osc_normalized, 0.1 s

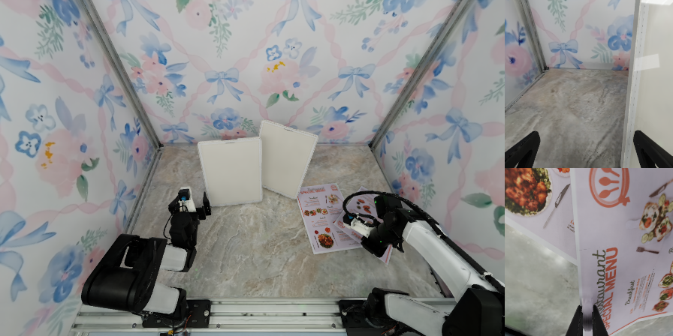R 195 -331 64, 8 -3 -100, 72 -69 7, 8. L 358 303 117, 98 14 -15, 13 -99 -3, 92. Camera -51 74 797, 63 0 -78, 0 -100 0

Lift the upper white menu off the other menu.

[0.013, -0.003, 0.087, -0.011, -0.017, 0.037, 1.00, 0.000, 0.000, 0.000, 0.000, 0.000, 0.000, -1.00]
